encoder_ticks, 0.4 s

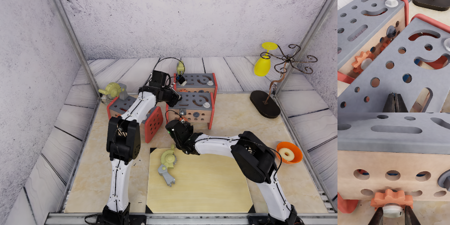R joints 52 128 86 2 47 31, 444 46 92, 90 -6 -42, -6 -100 1, 26. L joints -16 128 114 -32 29 26, 542 62 177, 46 -64 -61, -82 -58 -1, 0. Camera -125 94 848, 65 2 -76, 1 -100 -2
2638,3505,3028,2074,2580,2395,26,1870,3506,3349,1683,2381,2342,0

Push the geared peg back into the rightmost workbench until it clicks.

2620,3522,3042,2104,2582,2386,10,1870,3534,3351,1660,2369,2340,0
